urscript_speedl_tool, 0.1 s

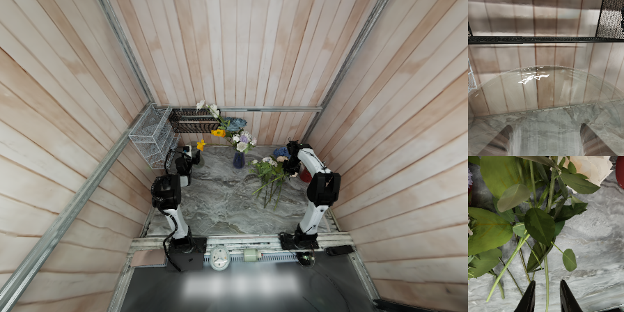R 359 768 494, 1 100 1, 90 0 -44, 23. L -274 711 637, 16 2 99, 99 -1 -16, 67. Camera 897, 0 77 64, 100 -1 0

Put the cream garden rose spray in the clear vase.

speedl(in_tool([0.000, 0.000, 0.000, 0.00, 0.00, 0.00]), a=5) # right
rq_move(190) # right
speedl(in_tool([-0.002, 0.076, -0.070, -0.26, -0.03, -0.01]), a=5) # left
rq_move(183) # left
